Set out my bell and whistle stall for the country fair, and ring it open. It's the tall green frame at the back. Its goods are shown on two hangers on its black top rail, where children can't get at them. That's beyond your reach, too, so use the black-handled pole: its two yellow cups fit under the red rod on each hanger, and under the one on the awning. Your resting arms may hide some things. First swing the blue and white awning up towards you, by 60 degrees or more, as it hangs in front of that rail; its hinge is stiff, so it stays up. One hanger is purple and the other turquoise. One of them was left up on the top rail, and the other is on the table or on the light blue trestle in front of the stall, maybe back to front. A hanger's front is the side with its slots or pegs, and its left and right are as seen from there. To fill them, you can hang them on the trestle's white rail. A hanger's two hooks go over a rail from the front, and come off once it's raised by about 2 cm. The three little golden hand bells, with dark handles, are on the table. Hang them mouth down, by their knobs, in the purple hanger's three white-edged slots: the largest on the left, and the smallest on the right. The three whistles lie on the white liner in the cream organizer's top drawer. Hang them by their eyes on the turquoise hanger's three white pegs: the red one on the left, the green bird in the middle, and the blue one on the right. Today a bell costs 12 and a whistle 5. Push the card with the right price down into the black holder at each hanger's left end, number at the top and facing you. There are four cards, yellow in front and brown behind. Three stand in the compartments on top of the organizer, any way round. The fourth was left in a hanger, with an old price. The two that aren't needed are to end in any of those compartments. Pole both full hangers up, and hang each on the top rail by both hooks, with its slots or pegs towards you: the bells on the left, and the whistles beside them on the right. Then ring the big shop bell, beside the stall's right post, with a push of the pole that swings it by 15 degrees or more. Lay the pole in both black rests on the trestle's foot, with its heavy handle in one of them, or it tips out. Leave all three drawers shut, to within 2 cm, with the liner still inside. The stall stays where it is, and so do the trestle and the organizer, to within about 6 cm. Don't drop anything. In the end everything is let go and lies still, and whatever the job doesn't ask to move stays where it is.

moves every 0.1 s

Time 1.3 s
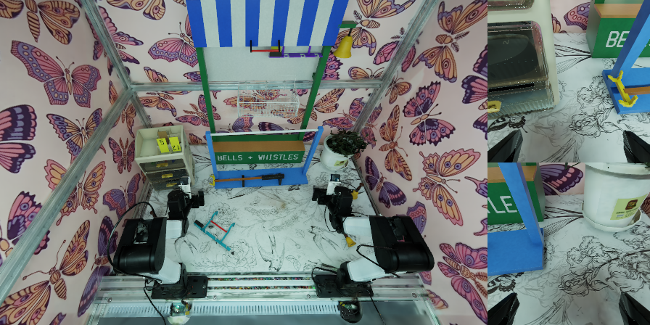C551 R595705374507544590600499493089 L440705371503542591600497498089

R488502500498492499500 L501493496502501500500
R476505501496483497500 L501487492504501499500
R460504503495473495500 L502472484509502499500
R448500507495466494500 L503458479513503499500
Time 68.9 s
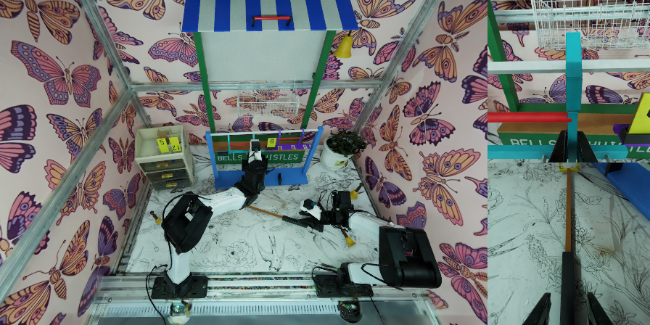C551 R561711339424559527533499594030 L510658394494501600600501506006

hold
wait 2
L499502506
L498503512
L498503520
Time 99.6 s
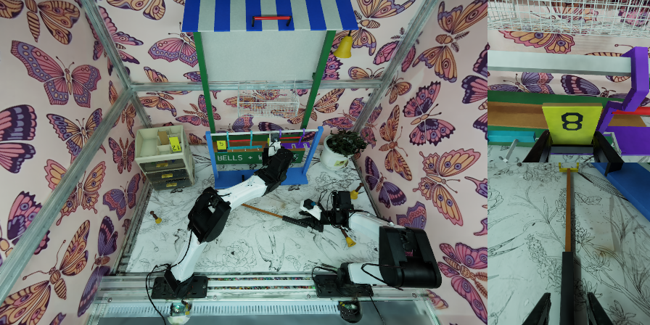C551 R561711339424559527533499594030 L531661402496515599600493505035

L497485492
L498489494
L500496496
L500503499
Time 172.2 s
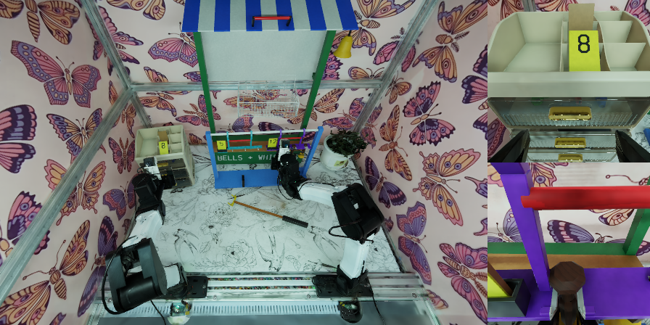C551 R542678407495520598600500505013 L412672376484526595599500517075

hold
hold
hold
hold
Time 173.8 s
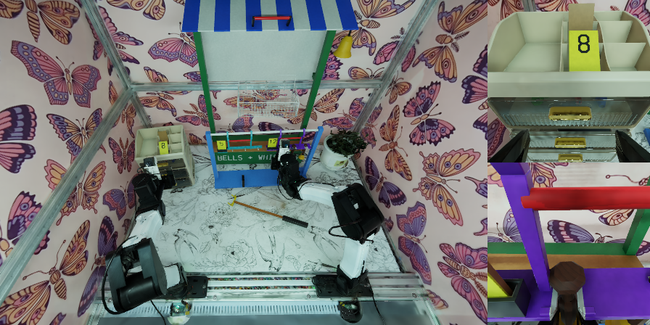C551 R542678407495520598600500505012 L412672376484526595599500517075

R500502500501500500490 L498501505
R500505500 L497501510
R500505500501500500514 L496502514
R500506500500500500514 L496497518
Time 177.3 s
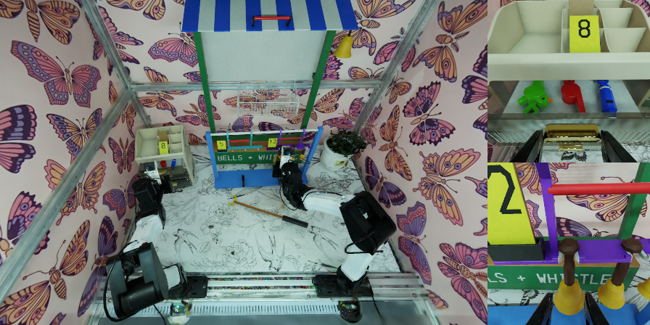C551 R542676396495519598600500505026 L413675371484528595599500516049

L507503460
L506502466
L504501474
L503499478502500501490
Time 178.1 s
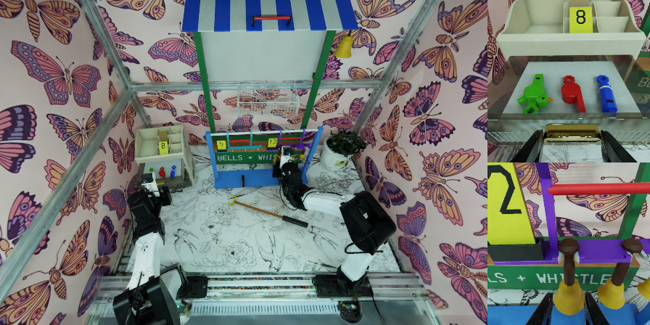C551 R542676396495519598600500505026 L415675359485529594599500516049

L501499496
L501499496
L500498497
hold
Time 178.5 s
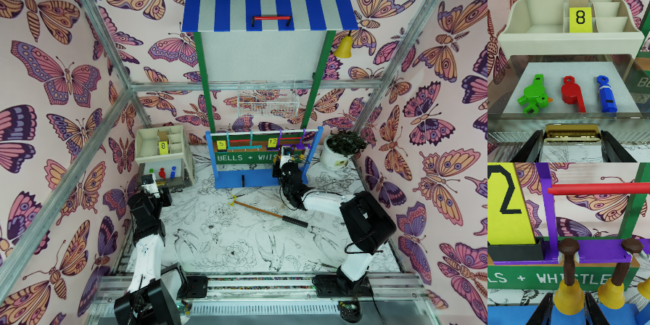C551 R542676396495519598600500505026 L415675358484528595599500516049

hold
hold
hold
hold
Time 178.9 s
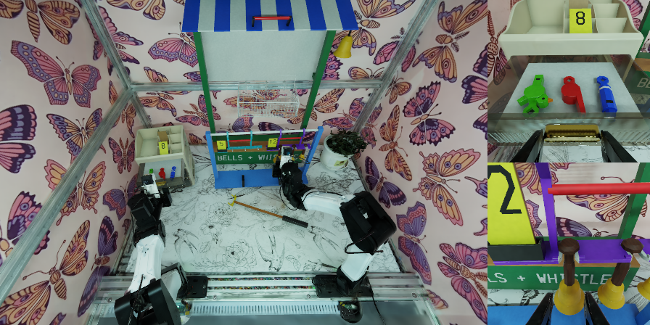C551 R542676396495519598600500505026 L415675358484527595599500516049

hold
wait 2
L500499501500500500515
L500499501500500500515
L500499500500500500513
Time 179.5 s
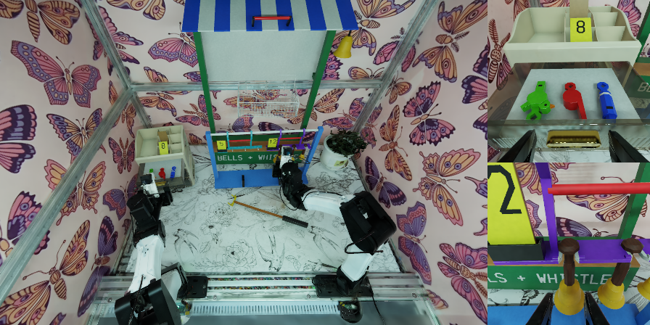C551 R542676396495519598600500505026 L414673358484524596599501517063

L501506499497500499500
L501510499496500498500
L502511499495500498500
L505517489492501496500
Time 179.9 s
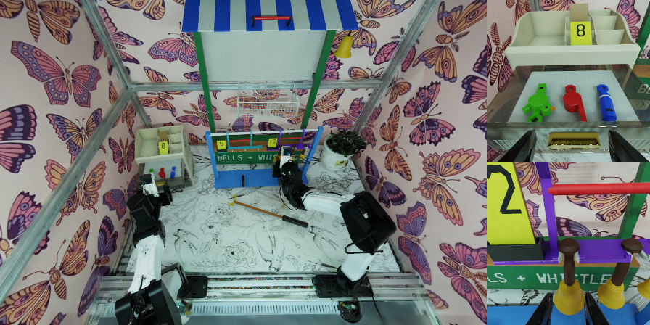C551 R542676396495519598600500505026 L414672358484524596599501517063

L508522479488502495500
L505514475486501495500
L502507476484501495500
L497498484480500494500
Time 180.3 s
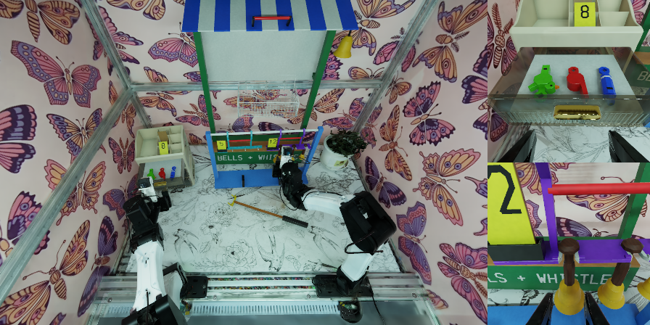C551 R542676396495519598600500505026 L414673352483534592598500518063

L493489490478500494500
L492485499476500494500
L492489504473500493500
L492495510471500493500
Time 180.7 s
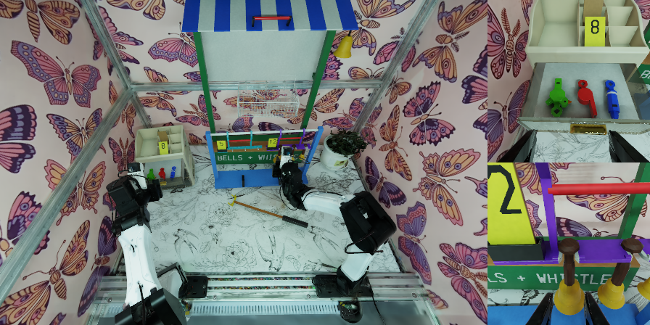C551 R542676396495519598600500505026 L409661354483550585598500520063

L492499512470499493500
L493503514470499493475
L493504516471499494475
L490512521472498494487
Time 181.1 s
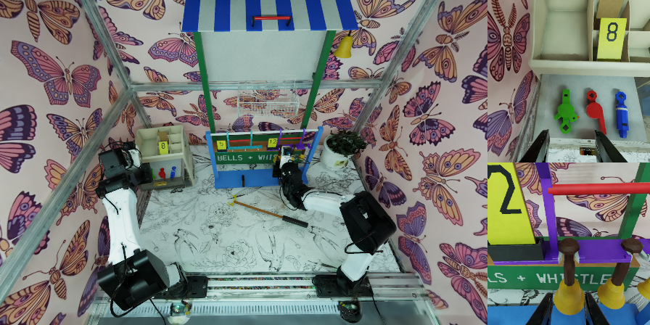C551 R542676396495519598600500505026 L404657364485569571598499521039

L489519525472499495500
L490528523476499496500
L492533519480499497500
L499536504484499497500
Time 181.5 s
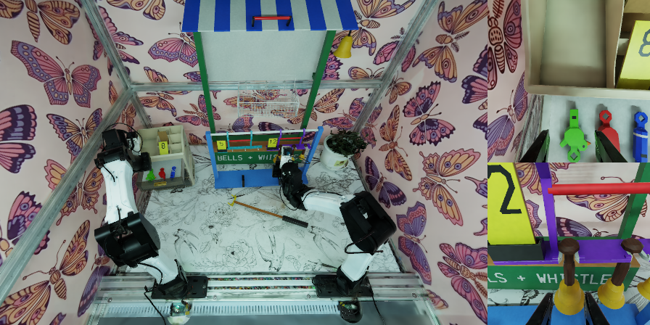C551 R542676396495519598600500505026 L399663374487582556598500522039

L503533496488500497500
L505523493492500498500
L505518493494500498500
L504513495496500499500
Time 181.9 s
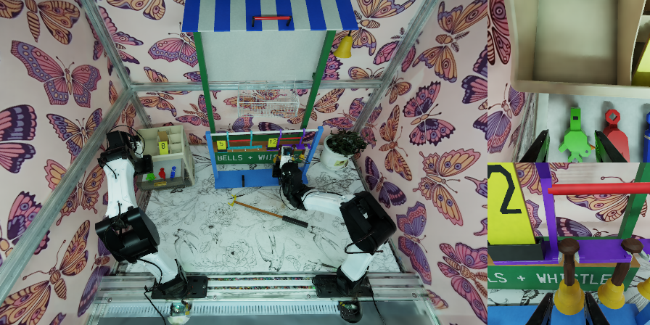C551 R542676396495519598600500505026 L399668374489585551598500522039

L504509496497501499500
L504508497497501499500
L503506498
L503506498
L503506498
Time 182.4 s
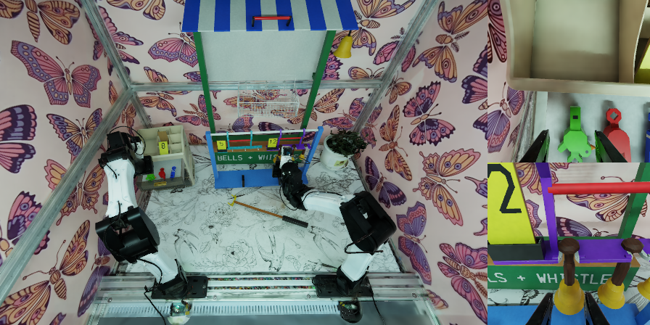C551 R542676396495519598600500505026 L399669373489586550598500522039

L503505498
L502503498
L501502499
L500502499
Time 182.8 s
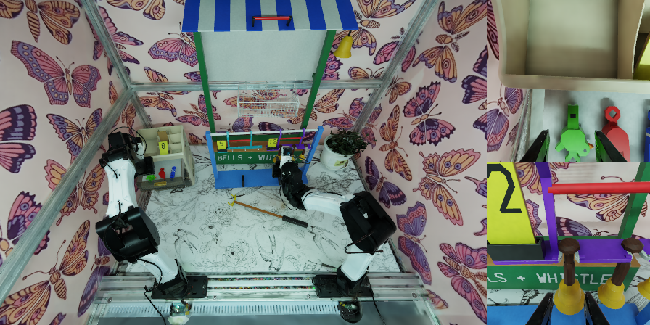C551 R542676396495519598600500505026 L400670373490586549598500521039

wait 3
L499505502500500501500
L499509504501500501500
L499512504
L499510505
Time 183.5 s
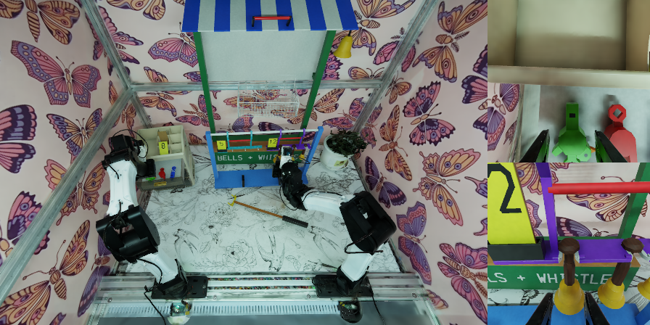C551 R542676396495519598600500505026 L400674372490588547598499521039

L498505506503500502500
L498503505504500502500
L498501505504500502500
L499502503503500502500
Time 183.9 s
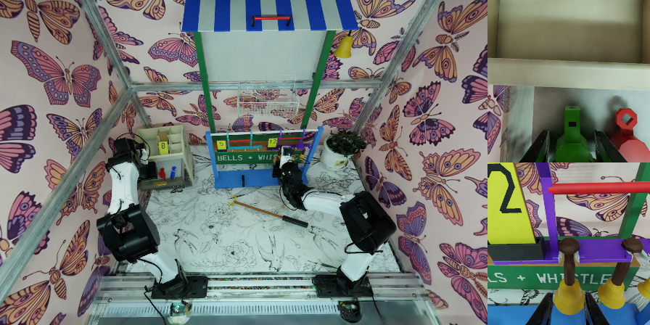C551 R542676396495519598600500505026 L401678372490588546598500521039

L499498503503500502500
L499498501
hold
L500498499501500500495
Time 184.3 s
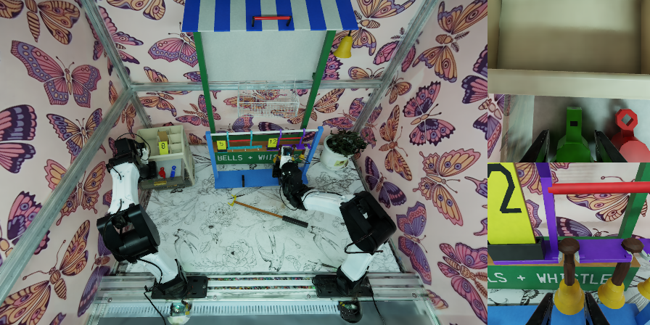C551 R542676396495519598600500505026 L400678373490587548598500521038

L500498499501500500495
L500498499501500500490
L500498498501500500490
L500499498500500500490
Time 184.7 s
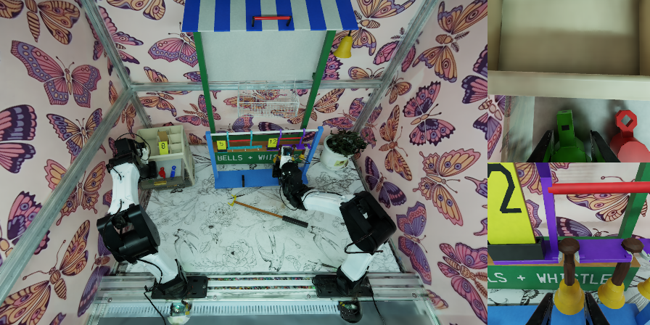C551 R542676396495519598600500505026 L400678373489587548598501521031

L500499498500500500490
L500499498500500500495
L500499498500500500495
L501499499500500500495
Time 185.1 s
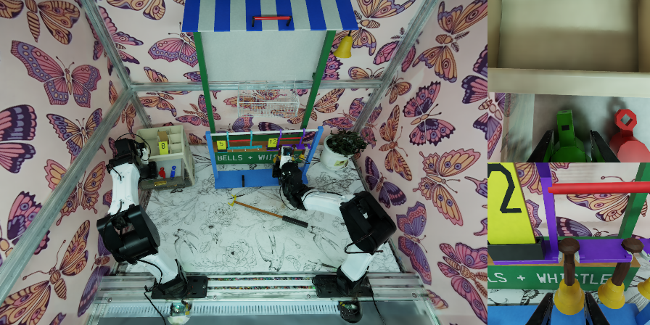C551 R542676396495519598600500505026 L400678373489587549598501520031

L501499499500500500505
hold
hold
L500499500500500500514
L500499500500500500507
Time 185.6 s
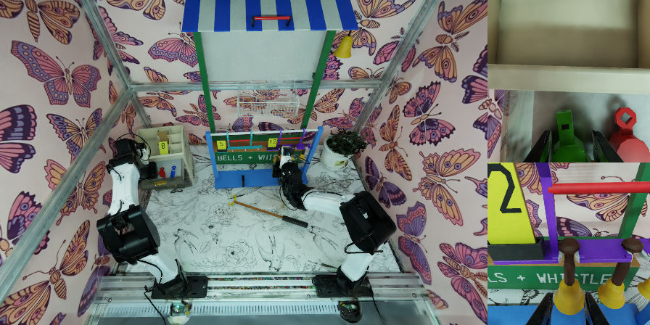C551 R542676396495519598600500505026 L401678373489587548598501520035

hold
L499498501
L499498502
L499499502
L500498502
L497498501501493500500
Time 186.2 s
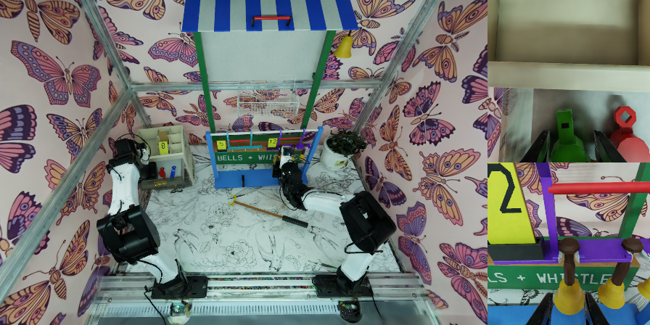C551 R542676396495519598600500505026 L401678373490587548598500520038

L495498501502487499500
L495498501502485499500
L497498502502486499500
L498499502502490500500
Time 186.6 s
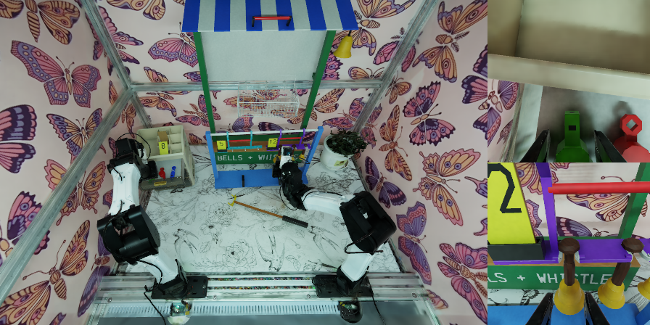C551 R542676396495519598600500505026 L400678373486587547595500530038

L499500501501494500500
L500500501501496500500
hold
hold
